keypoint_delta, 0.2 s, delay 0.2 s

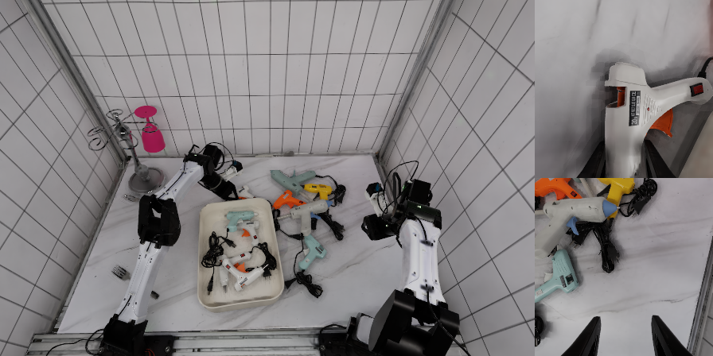R 308 719 425, -14 87 47, 96 0 28, 47. L -140 871 647, 48 87 6, 66 -31 -69, 34. Camera 891, 0 76 65, 100 1 0

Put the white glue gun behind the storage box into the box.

R500500500496500499504500502 L495456489481508536525486489
